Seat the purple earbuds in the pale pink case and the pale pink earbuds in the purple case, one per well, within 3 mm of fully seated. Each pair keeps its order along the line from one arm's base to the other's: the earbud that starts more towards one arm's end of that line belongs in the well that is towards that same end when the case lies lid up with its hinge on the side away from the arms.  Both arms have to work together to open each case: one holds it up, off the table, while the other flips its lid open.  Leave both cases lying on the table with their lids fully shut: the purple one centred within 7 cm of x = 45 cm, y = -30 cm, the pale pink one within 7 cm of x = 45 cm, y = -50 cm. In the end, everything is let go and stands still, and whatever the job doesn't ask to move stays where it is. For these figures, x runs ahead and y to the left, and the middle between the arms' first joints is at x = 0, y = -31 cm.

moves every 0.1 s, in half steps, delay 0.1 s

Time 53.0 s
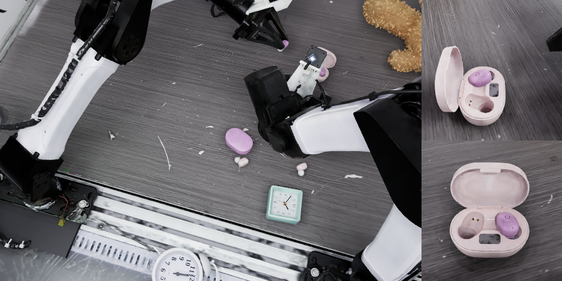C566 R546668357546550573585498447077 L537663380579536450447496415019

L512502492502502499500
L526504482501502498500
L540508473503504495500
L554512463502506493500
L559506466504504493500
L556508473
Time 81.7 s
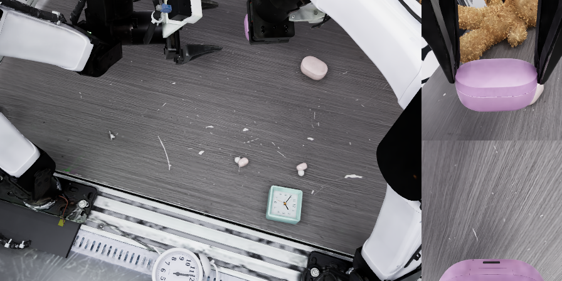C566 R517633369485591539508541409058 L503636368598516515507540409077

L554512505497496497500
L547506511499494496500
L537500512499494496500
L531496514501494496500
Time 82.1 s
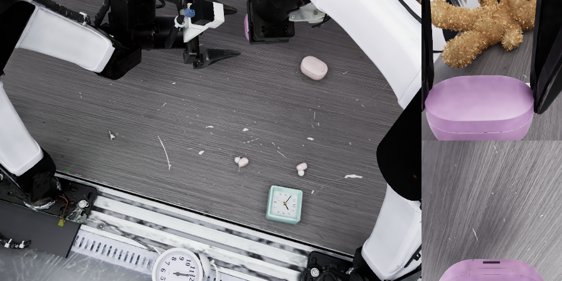C566 R517633369485591539508541409058 L511639368598516515507538408077

L526496511
L521498508
L517500507
L511498507
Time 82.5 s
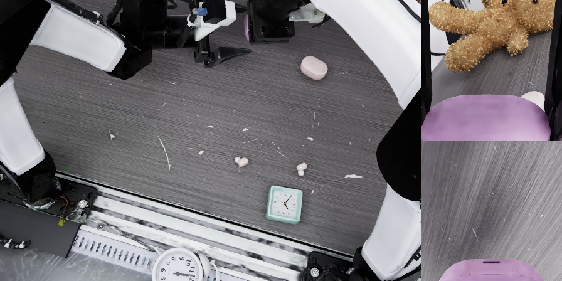C566 R517633369485591539508541409058 L515639370598515516509538408077

L512498505
L514500504
L518500503
L511500503
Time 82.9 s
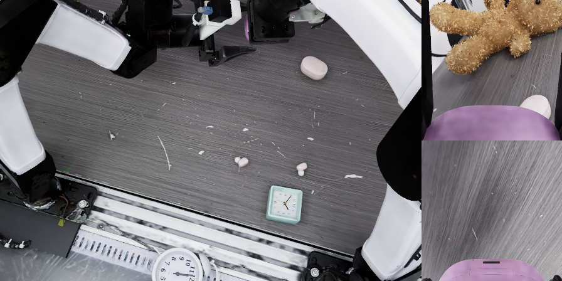C566 R517633369485591539508540409058 L517639370598515516509538408077

L505500503
hold
hold
hold
L501498502500500500460
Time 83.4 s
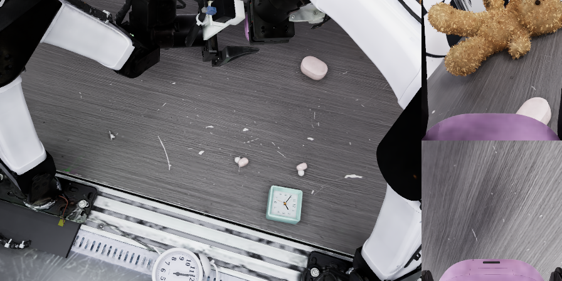C566 R517633369485591539508540409058 L518640370598515516509538408077

L500498500500500500460
L500500500500500500460
L498500501500500500460
L498500501500500500460
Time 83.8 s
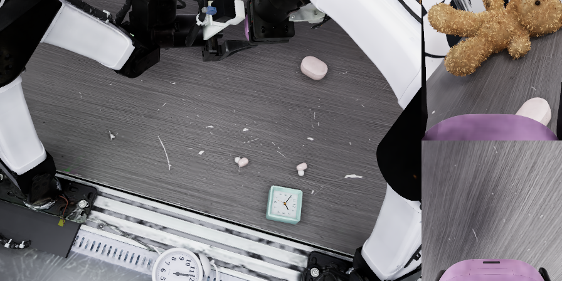C566 R517633369485591539508541409058 L518640370598515516509538408056

L500500500500500500460
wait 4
R499498498499496511500
R501496498499490519500
R503494497498484534500
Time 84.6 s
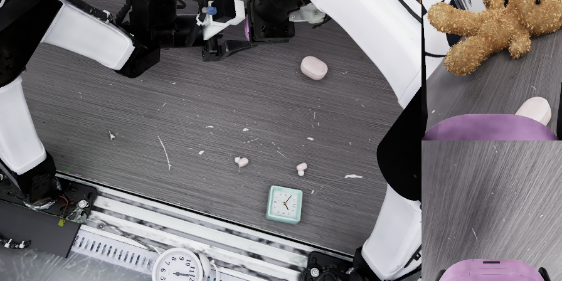C566 R517634369482591538508540409058 L518641370597516516509537408056

R503484495499480544500 L500490500
R504474493500476550500 L500480500505500494490
R504472493500474554500 L500480500505500494490
R504472493500472554500 L500480500505500494490
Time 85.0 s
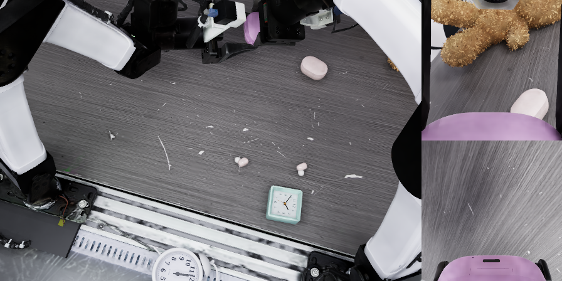C566 R518634369457584532507539408058 L518642371597518517509537407056

R504472493502472556500 L500480500505500494490
R504476493502472556500 L500482500505500496490
R504480493502472556500 L499486498
R503482495500472556500 L499488498
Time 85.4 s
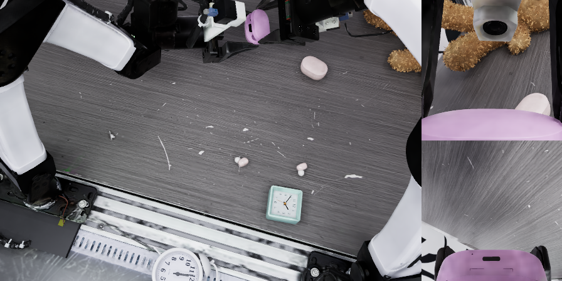C566 R520631368432569525507540408058 L518640370597516516509538408056

R503490497500472556500 L498496499
R504496499498472555500
R504496499500472554500
R502494499500474548500
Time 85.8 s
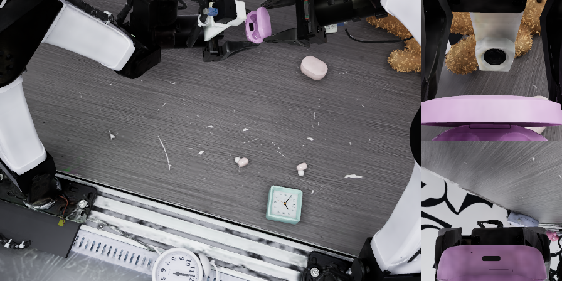C566 R522631368413547514506539408058 L518641370597516517510538408056

R501492498502478541500 L501494498
R499490496504484526516 L501492498
R499492496505490515516 L499494498
R496490495502494508510
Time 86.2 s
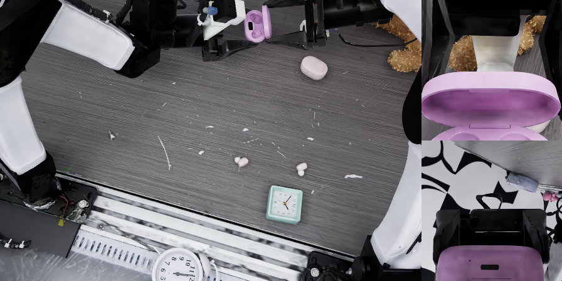C566 R523633369406534507508540409073 L518637371598514517511540409056

R496478495502496508500 L502518499
R494474495500498508500 L501528502495500506490
R494474495500498508500 L501528502495500506490
R495476497500498508500 L499528502495500506490
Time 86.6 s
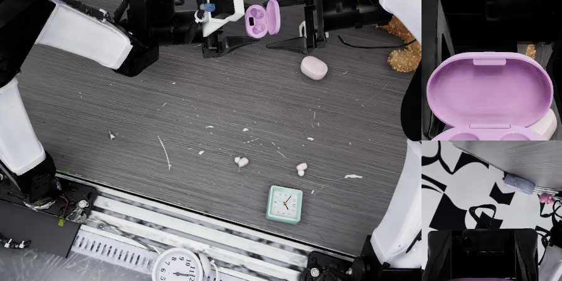C566 R523633369406534507508541409073 L518636370598512516510540409056

R495480497500498506500 L501528502495500506490
R516474497 L501522502495500506490
R534472496 L500514500
R549474496 L500506500
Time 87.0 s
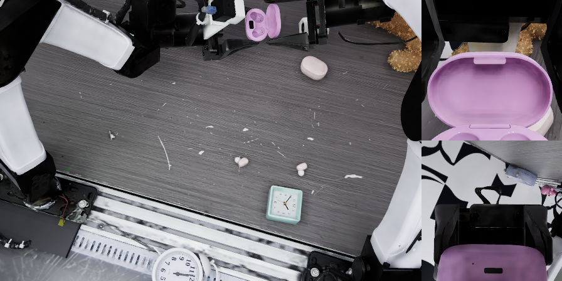C566 R524628369405531506508543410073 L518639370598514516510539408056

R554484492 L500506500
R534498488494500502500 L499506498
R514506485492498500500 L500504500
R500510485492498500500
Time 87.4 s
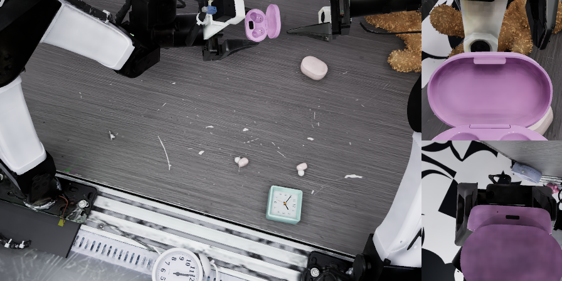C566 R532624369405531508506544410073 L518639370598515516510538408056

R497510490494498500500
R496510495
R497510497
R498510499
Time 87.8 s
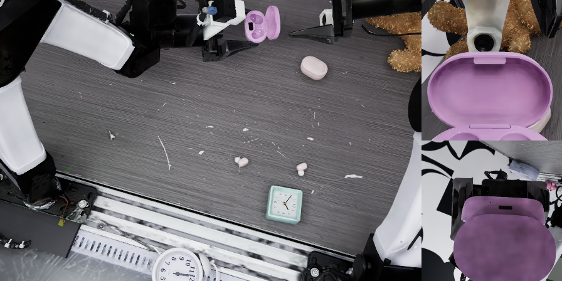C566 R532624368405530507507543410073 L518640370597516516509538408056

R498510499
R498508499
R498506499
R498504499
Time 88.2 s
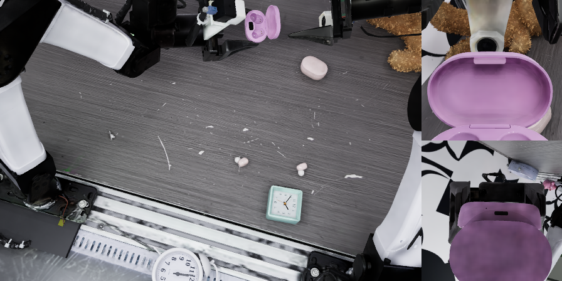C566 R531625368405530506507542409073 L518640370597516516509538408056

R498504499
hold
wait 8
R512484498501498498500 L499506502498492499490
R524470497503498495500 L498512507495486497490
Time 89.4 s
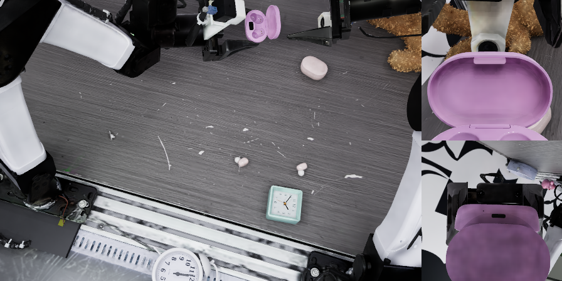C566 R531625368405530506507541409073 L518640370597516516509538408056

R533474478513490479495 L494524514491472497490
R536486454521486465495 L491536517485464498490
R533512429527474450490 L485550519479454498490
R527524415533464442490 L481552527476446497490
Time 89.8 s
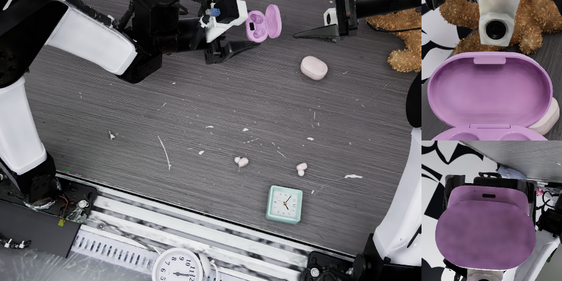C566 R534626365408540502517544412066 L519643371595516526520534408056

R520524408538454438490 L478550532478442496490
R518528407538448438490 L477546534477438494490
R517532409534440440490 L474544537479438494490
R520538413530438441490 L470544538479436492490
